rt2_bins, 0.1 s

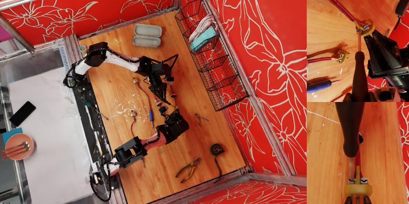R 480 -112 59, 46 70 -55, 73 5 68, 14. L 425 -24 111, 11 -81 -57, 41 -48 77, 18. Camera 246 -350 1400, 9 24 -97, 94 -33 1

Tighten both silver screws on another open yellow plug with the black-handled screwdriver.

0 128 128 128 128 128 128 236 128 128 128 140 119 116 240
